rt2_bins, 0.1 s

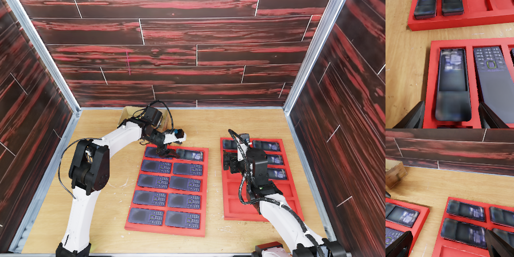R 357 -239 170, 90 16 -40, 18 -98 0, 88. L 434 -6 71, -3 -73 -69, -99 9 -5, 65. Camera -109 -79 879, 63 1 -77, 0 -100 -1

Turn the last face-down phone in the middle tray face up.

0 128 129 128 128 128 128 0 128 128 128 128 128 128 73
